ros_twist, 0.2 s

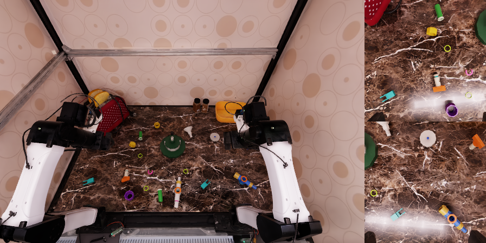R 245 -283 299, 44 6 -89, 8 -100 -2, 89. L 245 273 302, 45 -7 -89, -11 -99 2, 89. Camera -131 -52 878, 64 -1 -77, -1 -100 1

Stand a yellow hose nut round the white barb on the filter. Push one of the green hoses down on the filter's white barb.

right_twist: {linear: {x: -0.003, y: 0.138, z: 0.020}, angular: {x: 0.08, y: -0.09, z: 0.26}}
right_gripper: {position: 0.089}
left_twist: {linear: {x: -0.008, y: -0.142, z: 0.020}, angular: {x: -0.09, y: -0.09, z: -0.25}}
left_gripper: {position: 0.089}
